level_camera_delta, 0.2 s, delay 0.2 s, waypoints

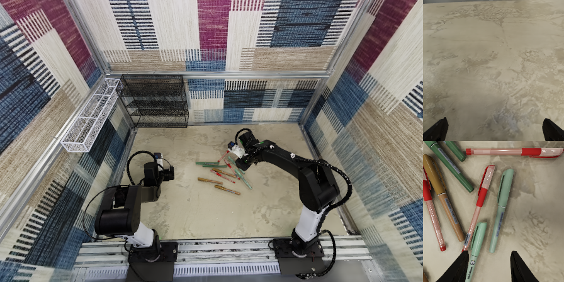R 148 801 500, -21 93 30, 68 -8 73, 42. L -268 832 493, -3 55 83, 100 2 2, 93. Camera 888, -1 78 63, 100 1 0

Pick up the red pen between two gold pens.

R451516451481480489501
